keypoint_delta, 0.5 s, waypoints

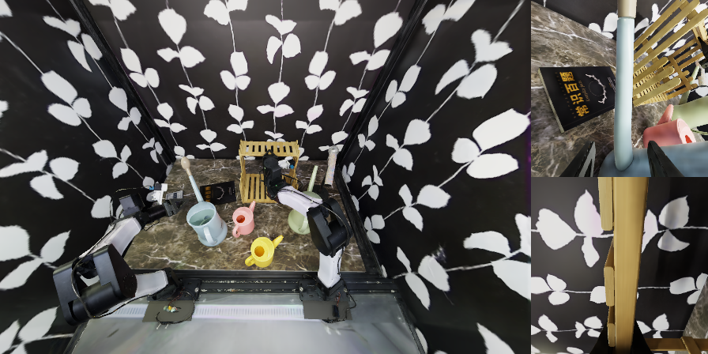R 25 519 586, 0 0 100, -1 100 0, 13. L -374 639 379, 64 35 68, 70 -64 -33, 48. Camera 799, 1 77 64, 100 -1 0

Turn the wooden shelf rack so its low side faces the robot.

R499509503500514499501489499 L500500500504497496498503500
